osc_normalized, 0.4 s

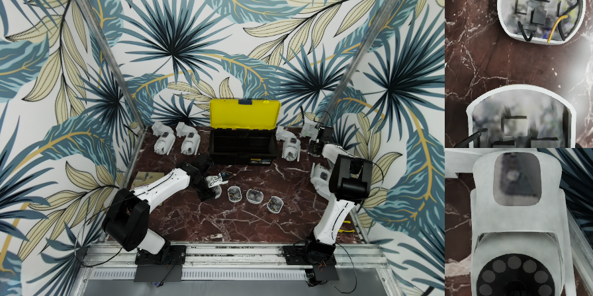R 505 -475 79, 55 -38 -74, -45 -89 11, 0. L 246 110 88, 11 -33 -94, -95 -31 0, 62. Camera -125 58 884, 62 0 -79, 0 -100 0

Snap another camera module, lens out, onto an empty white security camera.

[-0.017, 0.005, 0.003, -0.002, 0.005, 0.007, 1.00, 0.000, 0.000, 0.000, 0.000, 0.000, 0.000, -0.12]
